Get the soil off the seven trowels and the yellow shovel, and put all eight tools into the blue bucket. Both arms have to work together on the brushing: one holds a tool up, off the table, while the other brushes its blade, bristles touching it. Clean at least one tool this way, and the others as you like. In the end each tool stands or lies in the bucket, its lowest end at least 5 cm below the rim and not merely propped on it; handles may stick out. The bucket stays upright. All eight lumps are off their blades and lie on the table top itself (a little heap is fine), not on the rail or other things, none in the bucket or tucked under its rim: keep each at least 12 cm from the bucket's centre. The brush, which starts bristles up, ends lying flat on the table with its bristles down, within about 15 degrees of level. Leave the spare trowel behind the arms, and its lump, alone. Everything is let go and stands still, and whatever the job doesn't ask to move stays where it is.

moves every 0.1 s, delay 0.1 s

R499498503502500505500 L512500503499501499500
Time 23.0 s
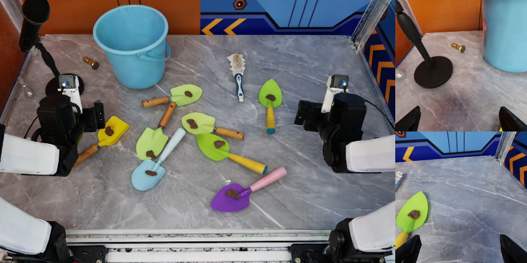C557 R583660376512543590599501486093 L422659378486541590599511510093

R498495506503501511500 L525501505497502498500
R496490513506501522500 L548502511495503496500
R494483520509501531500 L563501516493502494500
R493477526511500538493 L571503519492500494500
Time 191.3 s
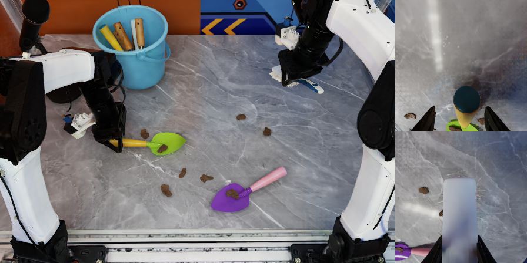C557 R560644381494599516594500533032 L448676355516596479496522597058

L500512499
L499511498
L499508498
L499507498
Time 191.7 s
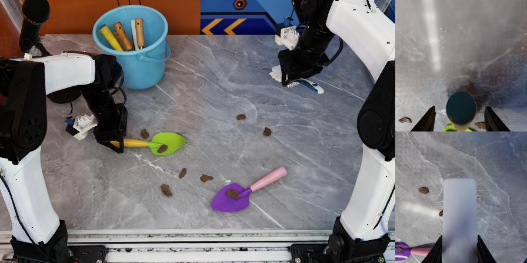C557 R560644381494599516594500533032 L448678356517597480496521598058

L498506497
L498506497
L498506496
L498505497
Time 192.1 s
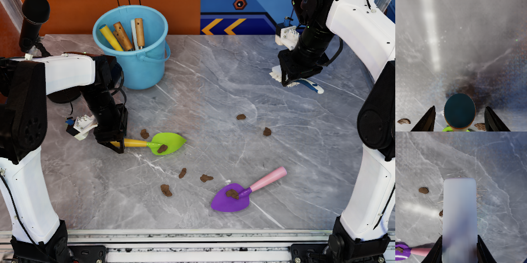C557 R560644381494599516594500533032 L448679355517597480497521598058

L498503499
hold
hold
hold
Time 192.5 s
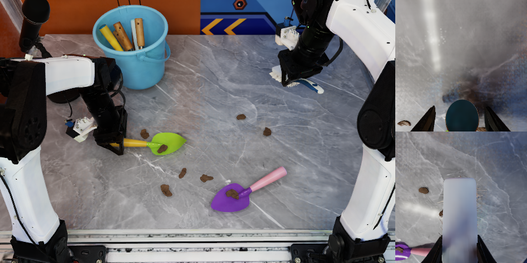C557 R560644381494599516594500533032 L448680355518596480496521598058

hold
hold
L500500500500500500460
L500500500500500500460
L500500500500500501462
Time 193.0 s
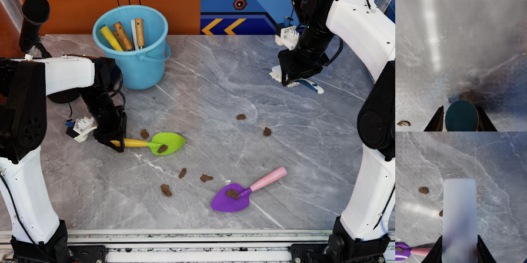C557 R560644381494599516594500533032 L448680355518596480496521598024

L500500500500500501477
L500499500500500500478
L500499500500500500478
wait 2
L500493500
L500487500
R491503493501495499490 L500466499
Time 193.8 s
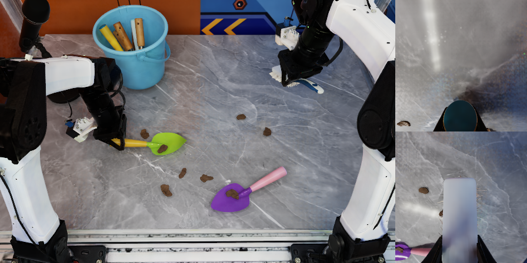C557 R560644381494599516594500533032 L448680355518596480496521598023

R482505486502490498490 L500445500500501501490
R464510472505480496490 L498437499502509508490
R450508463509471496490 L496437494504517515490
R442507460512465495490 L493452485503525522490
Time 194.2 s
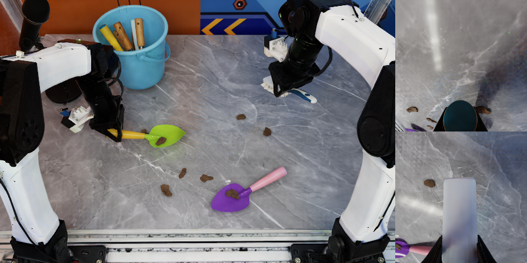C557 R551649371495599513588498548032 L447667357512598481500519598023

R440507464514463496490 L490464480502529526490
R441510467515463496490 L485471482502531528490
R442513467515463496490 L482471487505532529490
R442513467515462497490 L482469491507533529490
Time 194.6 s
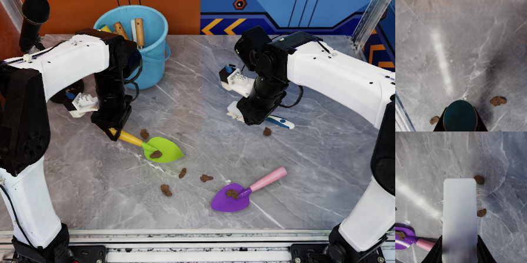C557 R530654355492598520561489579032 L447661351481597482525523594023

R440511467516462498490 L482469493508533529490
R439510467516463499490 L482483493507527524490
R439510467516463499490 L481498495505521520490
R441509469515466500490 L485504499505513514490
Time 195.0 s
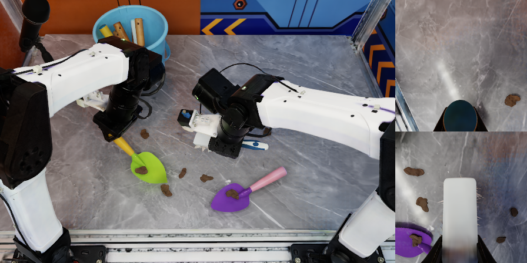C557 R510660340486596526522478595032 L445659348456590494547528584023

R444510471515469501490 L491503506506508508490
R459510482512478501490 L496497510507505504490
R473512490508485499490 L498494508506504502490
R487509500505492499490 L498493506504503502490
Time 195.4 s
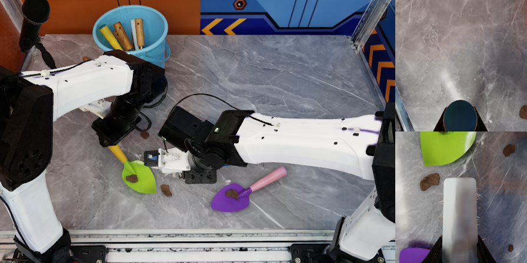C557 R495662329476592530494468594032 L443661348452588498549529583023

R495506506504497499490 L498493504504503502490
R498504505503499500490 L498493503504503502490
R499504504 L498493503504502502490
R500505503 L497493503503502502490
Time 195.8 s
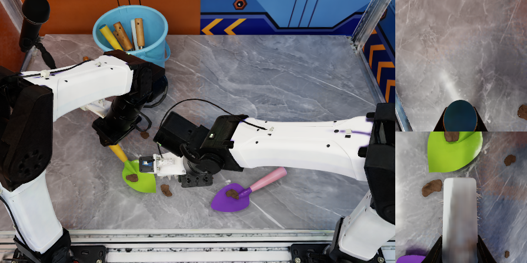C557 R493662330475591532493465593032 L443661348452587499550528582023

R501505503 L497494503503501502490
R501505502 L498495502
R501504502 L499497501
R500503501
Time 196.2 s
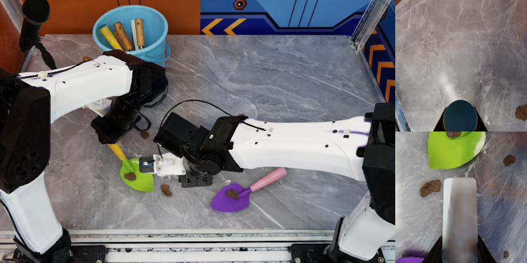C557 R493663331475591533492464593032 L442660350449586503550527582023

hold
hold
hold
hold
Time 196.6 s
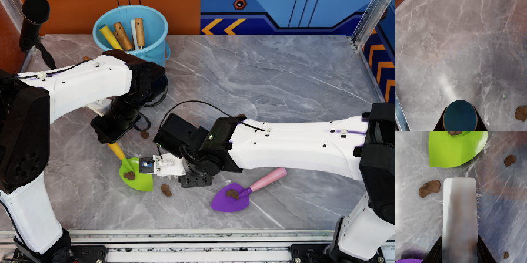C557 R493663331475591533492464593032 L442659350449586503550527582023

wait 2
R489498497
R478496495500500499490
R463492493
R453486491501501501490
R451483490502503501490
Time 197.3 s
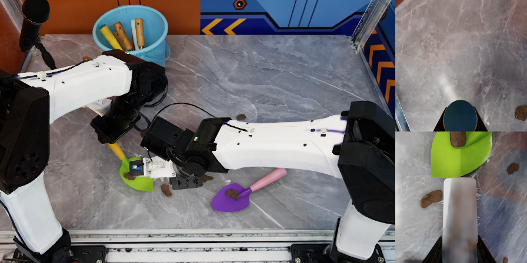C557 R484663329476591533489464593032 L442660349450586503550527582023

R454485490501504500490
R463495494501505499490
R470503498500505499490
R485510502500504498490
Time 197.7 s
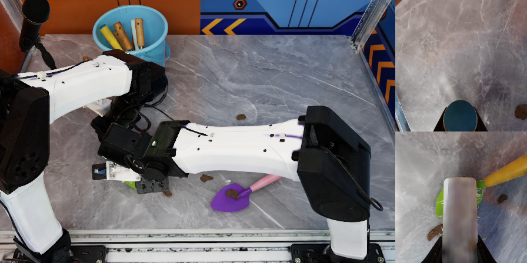C557 R468662327475590535490462592032 L442660349450587502550527582023

R493511505499504499490
R498504503
R497499502
R496499500
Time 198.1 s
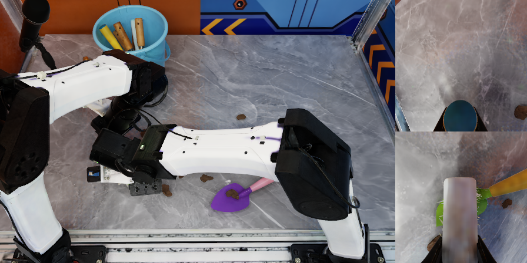C557 R467665328477591535491463592032 L442660349450587502550527582023

R496499500
R496499500
R496499500
R498503502
R501508504
R507512506
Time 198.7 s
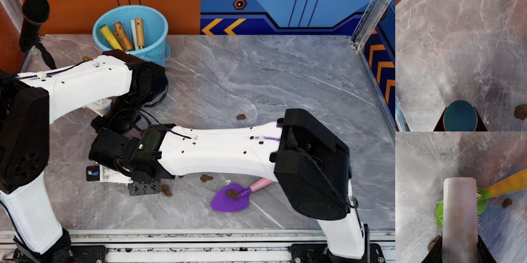C557 R467665328477591534492463593032 L442660349450587503550527582023

R512517507
R519520509
R526522511
R532524512500500496490
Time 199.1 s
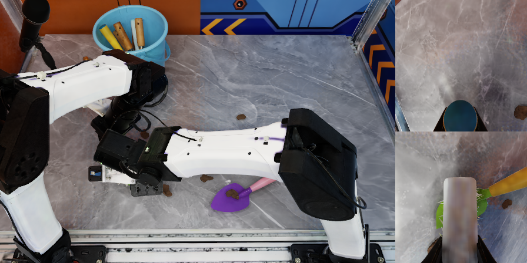C557 R468666328472589535494462592032 L442660350450587503550527582023

R539525513500501494490
R545525514500502491490
R551525514500502489490
R556523513500502488490 L498499497
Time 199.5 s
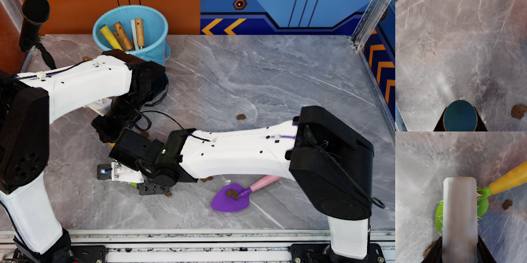C557 R471668330466587535495461592032 L443660350451587504550524583023

R558521510500502487490 L497499496497501501490
R560517509499502486490 L495497495496502503490
R550507507499500489490 L497498498498502502490
R548498504500499492490 L497499499498502502490
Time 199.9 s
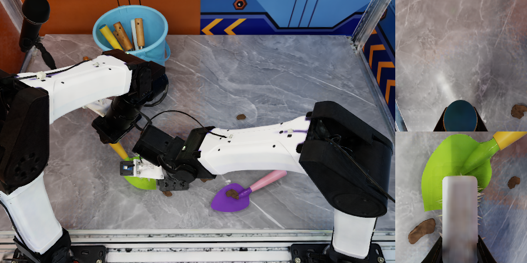C557 R483672334472589535496462592032 L443660350451587503549525583023

R551492503500498493490 L498499499
R557484500500498494490
R554472498500497497490 L502501506
R547467496501496500490 L504502508504500498490
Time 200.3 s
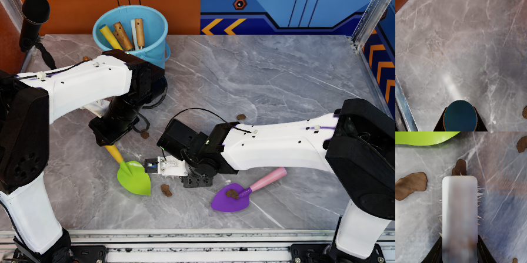C557 R499670335480591535495463593032 L441659347449586499550531581023

R543469495501496501490 L504502509505499498490
R529482494499496499490 L504502508504499498490
R517493492498496498490 L503502507504499498490
R508499492497495499490 L502501505503499499490
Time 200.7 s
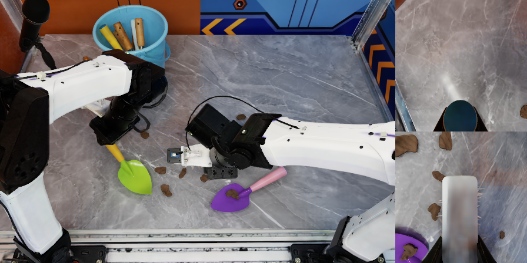C557 R509662336479590538496460592032 L442659348450586501551529581023

R505499492498496500490 L501501504
R504499493498496500490
R504499493498497500490
R504497495
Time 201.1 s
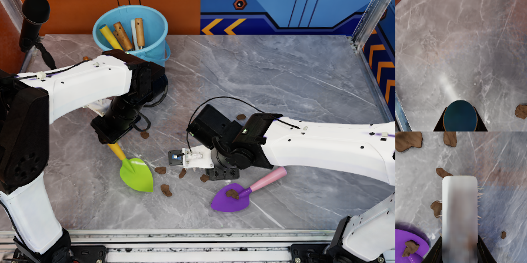C557 R509663335479591536493462592032 L442660349450587502551527582023

R502496497
R501497499
hold
hold
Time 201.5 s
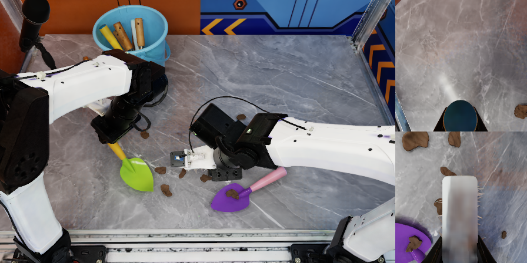C557 R510662334478591535492462592032 L442659349450587502551527582023

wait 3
R507497509499506501490 L497489502499499500490
R514494518498512502490 L494479504499497500490
R526487534496523504490 L490458517505495497490
R533479546495532507490 L484443526509494495490
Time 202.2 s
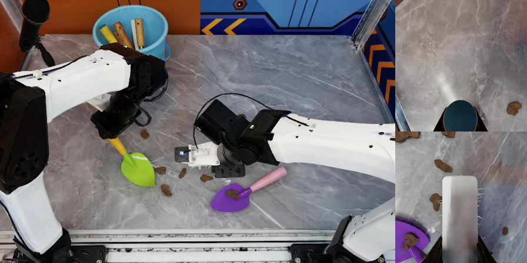C557 R515662339482592535501465594032 L443654353452588505549522584023

R536473555495538509490 L482433535516495493490
R537473557494540510490 L483429539520498492490
R539479555492540509490 L486427538523501492490
R541483554491540509490 L489426539524502493490
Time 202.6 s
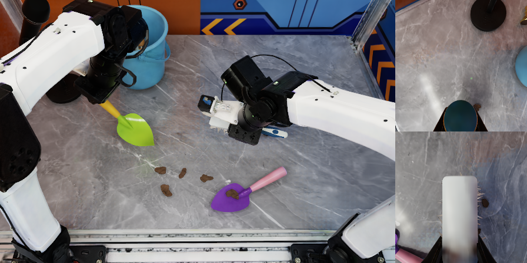C557 R529652359488591539543469585032 L438632368460589521543498590023

R542483554491540510490 L491424539524503494490
R542482554492540510490 L493423540524503495490
R534485544493533509490 L493427543524504499490
R525490533494526508490 L494436548524504503490
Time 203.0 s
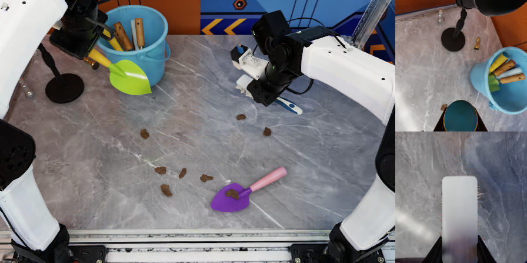C557 R545645379495592538576479561032 L436604381467581548541467585023

R511498515494515505490 L491449556525503509490
R502502504495508503490 L489454565528502514490
R497504500497503502490 L490467568527501519490
R496503501498502501490 L494475569526500522490
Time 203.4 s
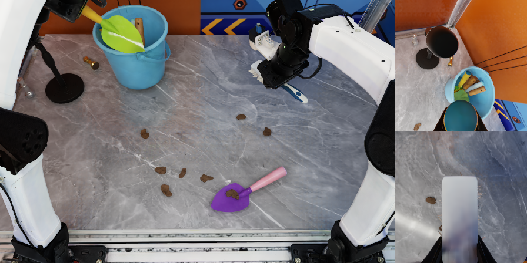C557 R549644382496594535584484552032 L433591396461565565547453575023

R495502503 L504500564516502526490
R495502503 L513523559507504529490
R497502504 L524546550496506531490
R497501503 L532559541489508531490
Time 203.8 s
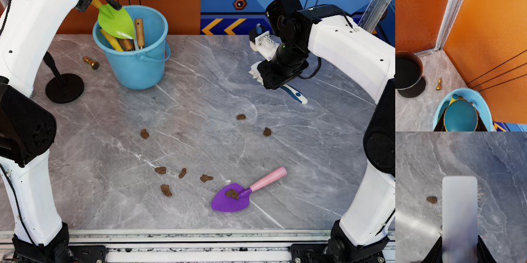C557 R549645382497594534585485551032 L434599411447549569560465571023

R498500502 L533559534486509530490
R498499501 L529558528486508529490
L520544522489506524490
L515534518491505519490
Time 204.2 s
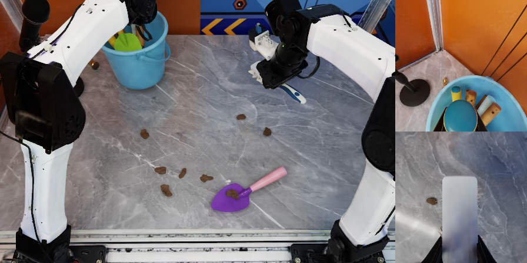C557 R548645382497594534585485550032 L445620419440546566573497568023

L509520513495503513490
L507509511498503509490
L505501508500502506490
L505497506501502504490
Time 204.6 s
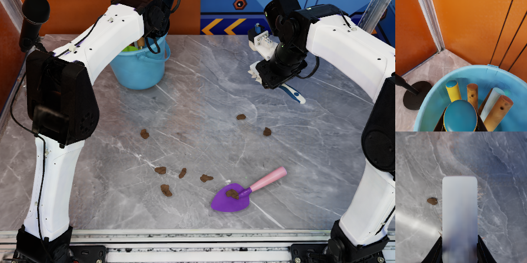C557 R548645382496594534585485551032 L447626422437544564574509567023

L504497506501502503490
L503498505502501502490
L503499505
L503499505
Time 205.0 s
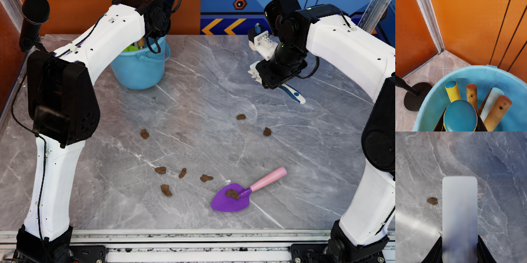C557 R548645382496594534585485551032 L447626422437543564574510566023

L504500505
L503501504
L502501503
hold
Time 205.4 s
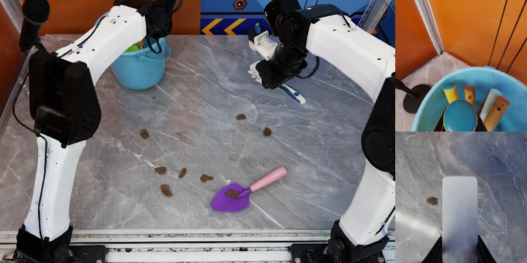C557 R548645382496594534585485551032 L448626423437542565575510566023

hold
hold
hold
hold
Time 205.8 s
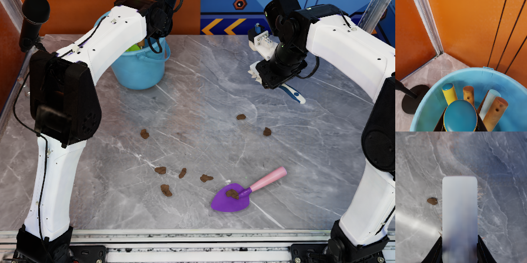C557 R548645382496594534585485551032 L448626423437542566575510566023

L500501500499500500516
L500500500499500500516
L500500500499500500514
L499501499
L499503498
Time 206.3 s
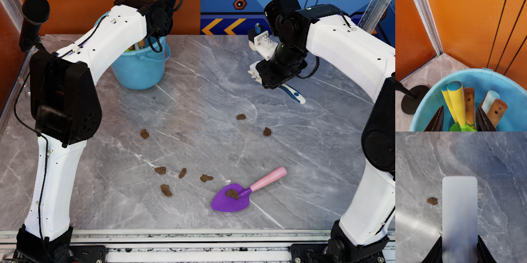C557 R548645382496594534585485551032 L448625423437541566575509566038

L500503499
L500503499
L500502499
L503495497
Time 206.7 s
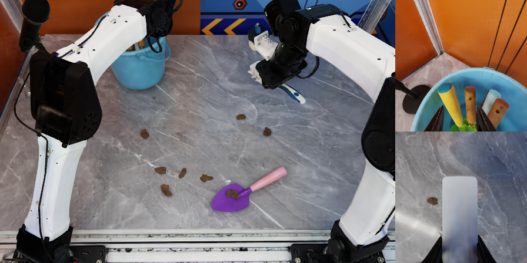C557 R548645382496594534585485551032 L448625423437542565575510566038

L507488493501500499500
L515474486
L521464479503501498500
L531472468499507499500
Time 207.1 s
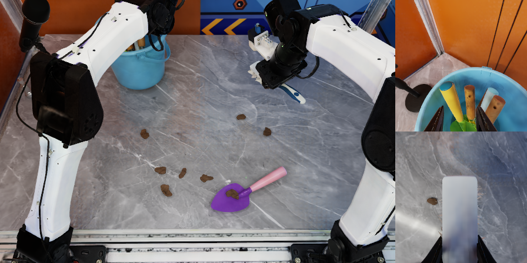C557 R548645382496594534585485551032 L452619421438542566576509565038

L536488459494512501500
L542503449488519502500
L547507446487525501500
L551511446486529499500
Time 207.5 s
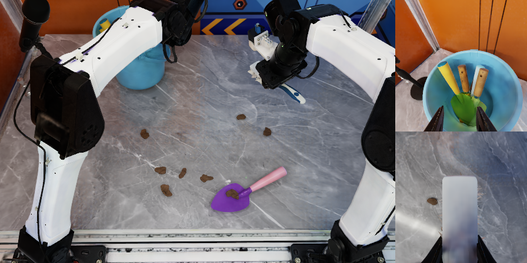C557 R548645382496594534585485551032 L465623406446548570584521550038

L554515449486532498500
L557517451487533498500
L558520451487534498500
L559519449487534497505
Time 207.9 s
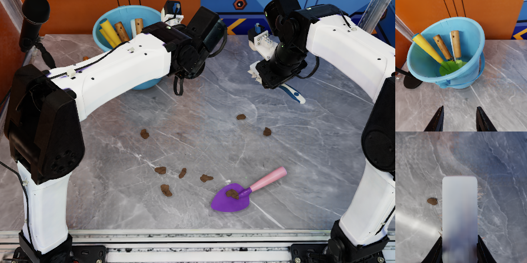C557 R548645382496594534585485551032 L482632389468559574594530517038

L560517448487534496505
L560515447487533495508
L560514446487533494505
L559516445487533494507
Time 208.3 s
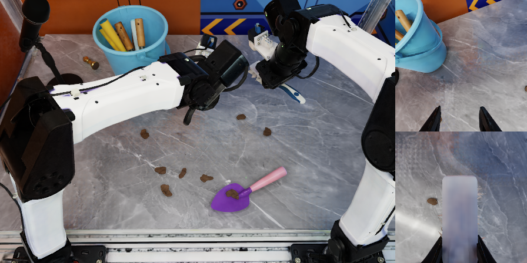C557 R548645382496594534585485551032 L501641372492570571593530481047

L558518444487533495505
L559520445486533495507
L560521445485534495505
L561527446484534496505
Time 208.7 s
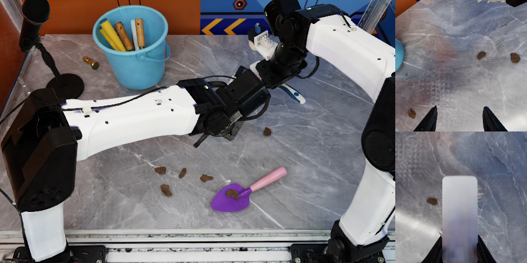C557 R548645382496594534585485551032 L518648354514579559583524449056

L561535446483534498500
L562537446483534498500
L564532447484534496500
L556520455487528494500
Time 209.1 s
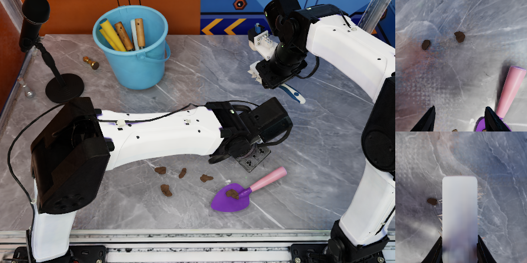C557 R548645382496594534585485551032 L535662338526589538561515422058

L547512464489523494500
L530503477492515494500
L519497487495510494500
L510494493497506495500
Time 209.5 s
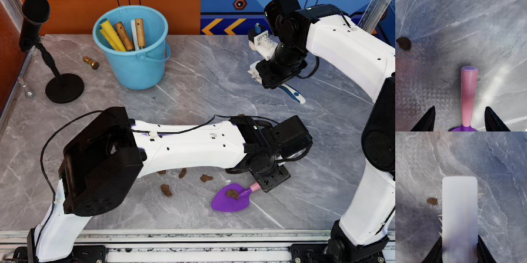C557 R548645382496594534585485551032 L544667329533591525548507412058

L509494495498504496500
L508494496498503496500
L508493497498503496500
L507494498499503496500
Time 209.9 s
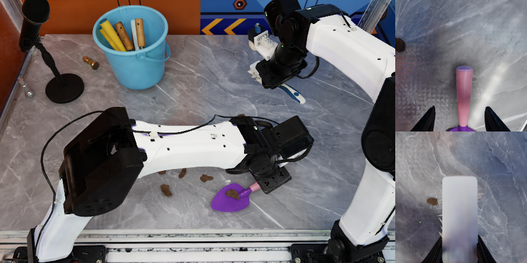C557 R548645382496594534585485551032 L545667328535591524546505411058

L506494499500502497500
L504495500
L501496501
L501497501
